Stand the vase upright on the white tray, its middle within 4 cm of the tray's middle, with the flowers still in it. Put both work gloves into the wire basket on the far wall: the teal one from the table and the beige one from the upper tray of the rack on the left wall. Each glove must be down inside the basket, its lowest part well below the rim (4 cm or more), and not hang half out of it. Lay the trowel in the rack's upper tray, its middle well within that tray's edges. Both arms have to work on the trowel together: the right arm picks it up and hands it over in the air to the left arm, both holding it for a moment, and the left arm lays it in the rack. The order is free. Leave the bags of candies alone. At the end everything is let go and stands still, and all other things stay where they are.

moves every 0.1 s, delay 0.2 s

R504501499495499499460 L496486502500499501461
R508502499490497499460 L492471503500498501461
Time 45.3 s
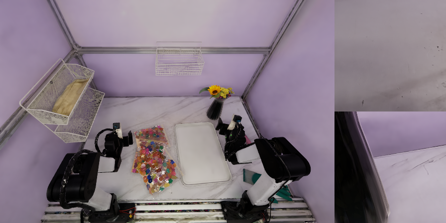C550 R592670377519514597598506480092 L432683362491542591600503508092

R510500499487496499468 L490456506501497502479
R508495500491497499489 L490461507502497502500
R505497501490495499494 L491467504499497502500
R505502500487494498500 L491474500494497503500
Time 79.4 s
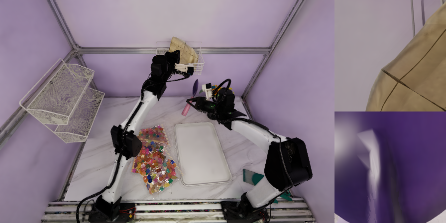C550 R527635382418523553547579539021 L513586421543483588492597523009

hold
L499500500500500500540
L499500500500500500540
L500501500500500500531
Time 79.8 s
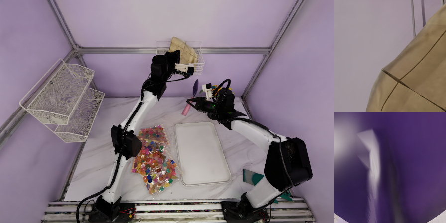C550 R527635382418523553547579539021 L513586420543483588492597523020

L500502500
L500503500
hold
L499498499
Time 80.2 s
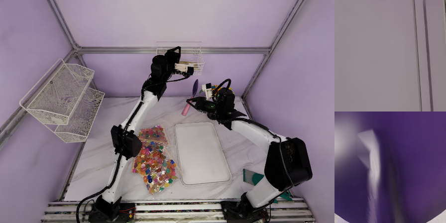C550 R527635382418523553547579539021 L513587421543482588492597523050

L499495498
L493493484499500499500
L489492470498500499500
L484488457494500497500
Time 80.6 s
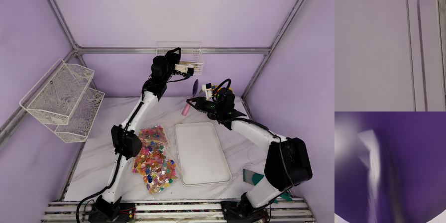C550 R527635382418523553547579539021 L513589421544485589491597521050

L482476451494499493500
L485476454493498491500
L490492458488498489500
L493510462482498487500
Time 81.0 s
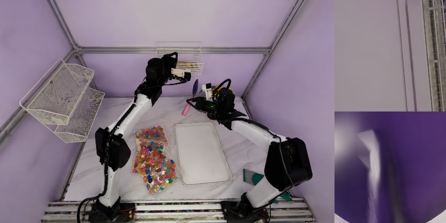C550 R527635382418523553547579539021 L507584404544491589494599513050

L498530471477498484500
L501538476476497482500
L502540481477497480500
L502540482478496478500
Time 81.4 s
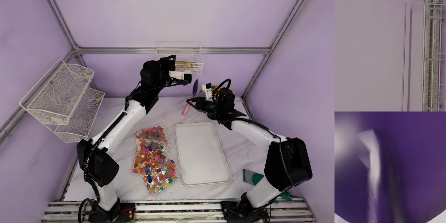C550 R527635382418523553547579539021 L507589393543500590509600496050

L501535482480496477500
L501530480481496476500
L502526479482496475500
L502523478483496475500
